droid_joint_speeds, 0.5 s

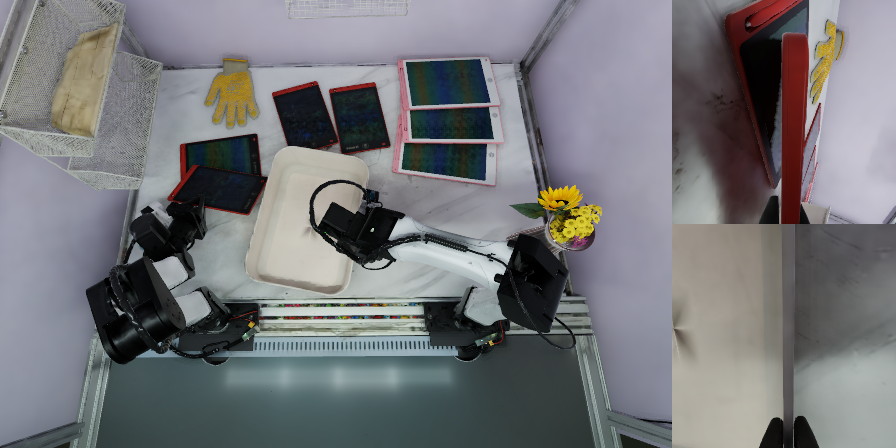R joints 62 91 63 -50 10 73, 170 -36 82, 23 9 -97, -20 -97 -14, 5. L joints 32 78 7 40 38 -72, 292 360 60, 90 -18 -40, 40 -2 91, 5. Camera -45 4 911, 30 1 -95, -1 -100 -1

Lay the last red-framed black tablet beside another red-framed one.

[0.00, 0.00, 0.00, 0.00, 0.00, 0.00, 0.99, 0.01, -0.01, 0.00, -0.02, 0.00, 0.00, 1.00]
